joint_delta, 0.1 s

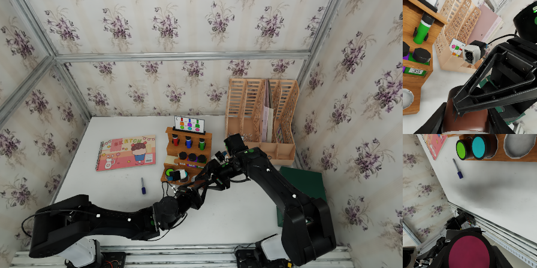R joints 19 82 62 -51 -50 44, 229 -83 179, -5 79 -61, -28 -60 -75, 44. L joints -71 94 36 51 -30 -44, 224 -79 174, 76 -64 -11, -44 -63 64, 44. Camera -127 -76 873, 65 -1 -76, -2 -100 0

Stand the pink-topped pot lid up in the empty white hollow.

R500499498502500502456 L500500500499501500456
